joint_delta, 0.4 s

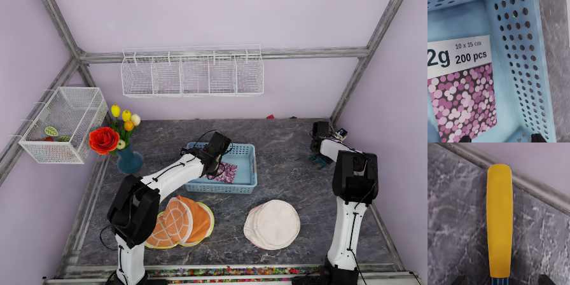R joints -9 133 95 -22 32 40, 521 -478 26, 34 -61 -72, -86 -52 3, 51. L joints -37 111 86 -30 -22 -102, 431 52 128, 63 -5 -78, 73 -31 61, 46. Camera -101 49 892, 63 0 -78, -2 -100 -1

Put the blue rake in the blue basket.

R484528532523491479501 L489470523455463541505
